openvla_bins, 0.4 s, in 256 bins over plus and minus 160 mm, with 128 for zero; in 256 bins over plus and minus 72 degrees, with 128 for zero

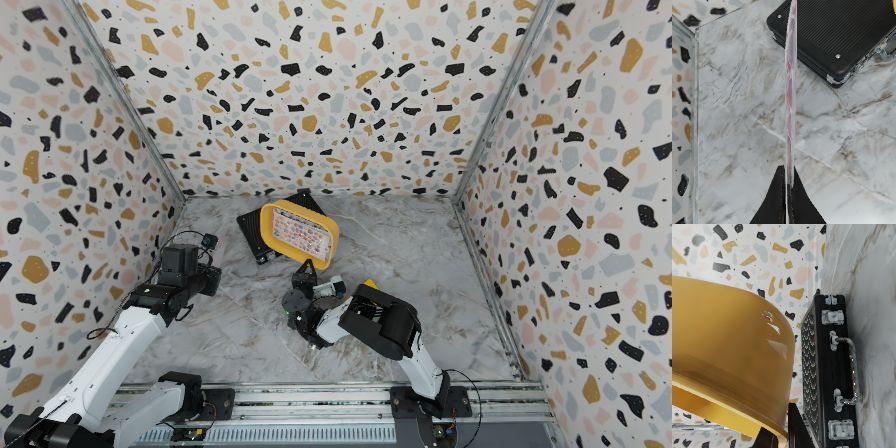R -81 119 872, 9 -75 66, 0 66 75, 6. L -351 130 806, -7 -9 99, 95 29 9, 4. Camera 880, 1 -64 -77

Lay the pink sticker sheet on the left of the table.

128 128 128 128 128 128 0 83 144 174 133 107 182 0
